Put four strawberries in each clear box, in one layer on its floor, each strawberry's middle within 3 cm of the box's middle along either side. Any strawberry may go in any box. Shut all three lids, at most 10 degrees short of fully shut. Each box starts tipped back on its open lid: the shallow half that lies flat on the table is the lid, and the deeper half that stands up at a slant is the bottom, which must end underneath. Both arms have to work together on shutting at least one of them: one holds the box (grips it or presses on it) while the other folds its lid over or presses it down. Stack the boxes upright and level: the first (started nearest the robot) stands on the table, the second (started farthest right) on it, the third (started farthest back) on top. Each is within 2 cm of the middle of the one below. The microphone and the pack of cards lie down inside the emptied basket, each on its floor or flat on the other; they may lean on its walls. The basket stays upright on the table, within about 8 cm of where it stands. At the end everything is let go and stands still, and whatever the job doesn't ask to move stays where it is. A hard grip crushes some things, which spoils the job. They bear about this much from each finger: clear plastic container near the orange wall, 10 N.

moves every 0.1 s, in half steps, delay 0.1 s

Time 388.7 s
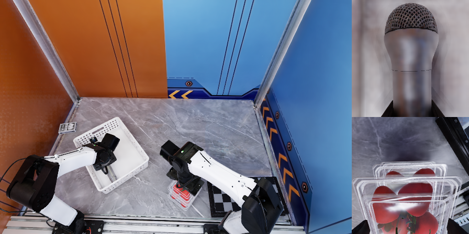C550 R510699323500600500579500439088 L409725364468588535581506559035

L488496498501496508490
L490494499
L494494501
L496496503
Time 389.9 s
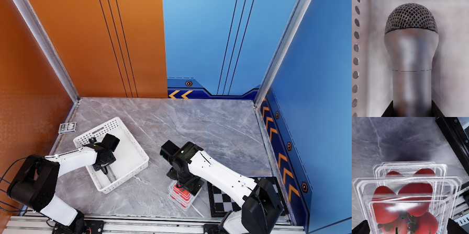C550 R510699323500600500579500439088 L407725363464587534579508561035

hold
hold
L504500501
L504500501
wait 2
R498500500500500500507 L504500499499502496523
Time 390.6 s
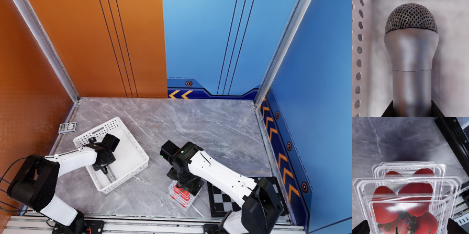C550 R510699323501600499579499439088 L407725364463586535579509561035

R498500500500500500507 L504500499499502496523
R498500500500500500505 L504500499500502498517
L504500499
L504500499
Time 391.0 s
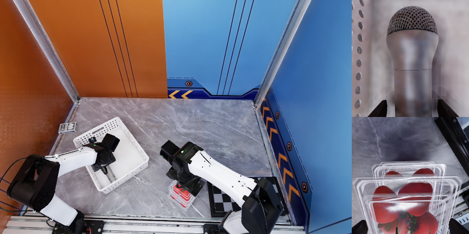C550 R510699323501600499579499439093 L407725364463586535579509561057

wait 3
R500492502 L509486493
R500484502 L514470486
R498478502 L516444486500496498500
R500476502 L514428484500492500500
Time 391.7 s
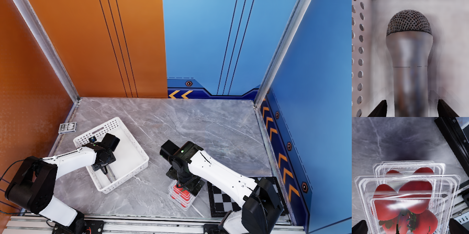C550 R510698323500600500579500439093 L408722364465586537580507560058

R502474500 L506420483498488502500
R504472497 L498418476497486505500
R504470497 L492422471495484509500
R514474488502500502500 L486420474494482511500
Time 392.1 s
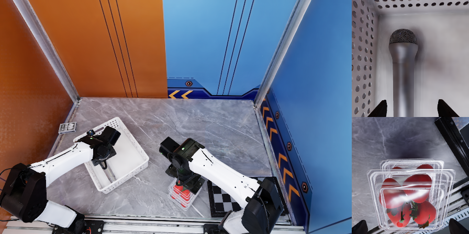C550 R509693323499600501579501439093 L412708364466586539578503562058

R525478478505500503500 L482418476494480511500
R530480473507500507500 L479422481496480513500
R545482461510500511500 L462442502500474514500
R554488452512500514500 L444460520503468518500
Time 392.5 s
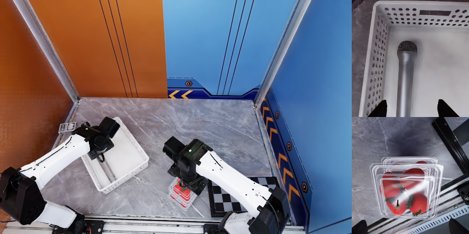C550 R512688321495600505579507439093 L412693365463584539574502568058

R548494458512500512500 L447482524500472516500
R540496468510500511500 L439496537502470516500
R529500478507500507500 L436504548504470516500
R527504478505500507500 L430504563508468515500
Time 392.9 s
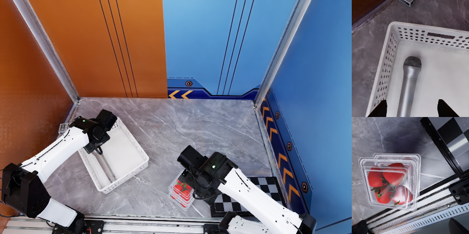C550 R519685314487598513578518440093 L405688370454581536564502576058

R518504485 L448506548508476513500
R509506493 L451504552510478513500
R502510500 L448502556512476512500
R498512502 L436502572514470512500
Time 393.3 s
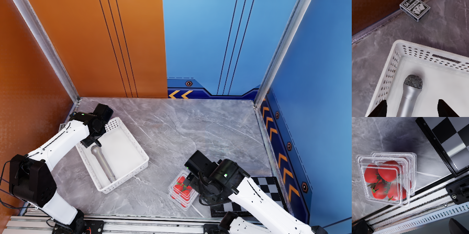C550 R522684311483597516578523441093 L398688377447578533555502583058

R498512502 L430504577514466514500
R498512502 L432506575514468514500
R499510504 L432506575514468514500
R497506505 L450506548510476511500
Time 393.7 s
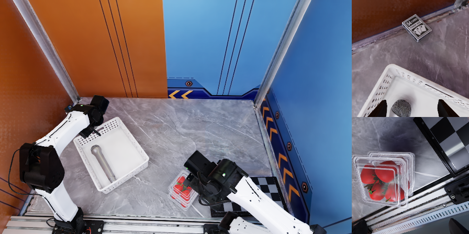C550 R523685311484598514578521441093 L389688389439573531542497591058

R497502507 L448506548510476511500
R497500505 L445506551510474513500
L435508566512468512500
L446516544506474511500
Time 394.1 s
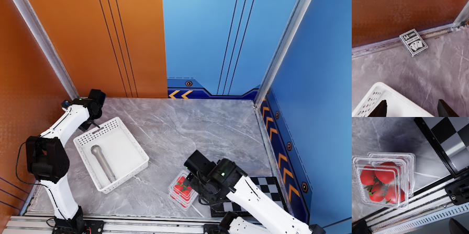C550 R522685311484598514578521441093 L382687399434569530532491594058

L447518538504474512500
L445516538504474512500
L434512558508470513500
L445518536504476512500
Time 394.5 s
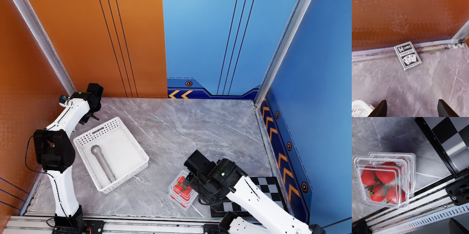C550 R522686311484598514578521441093 L375686409429565527522484596058

L443536527498476510500
L443548523493476509500
L440550533493476509500
L442572515485482506500
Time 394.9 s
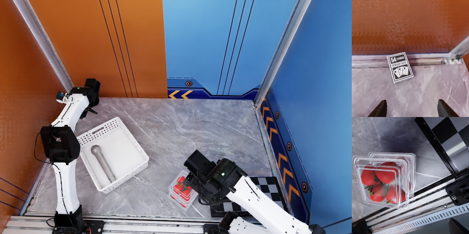C550 R522686311484598514578521441093 L368688417425562522512479597058

L449584495476488503500
L459582486472492502500
L466574491476496502500
L475562494478498501500
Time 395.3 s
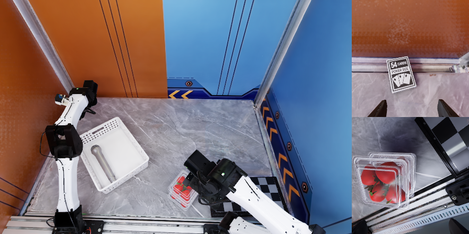C550 R522686311484598514578521441093 L361696419423562515506484599058

L478556491480498501500
L481554493482498501500
L483556492482498499500
L482554490482498499500
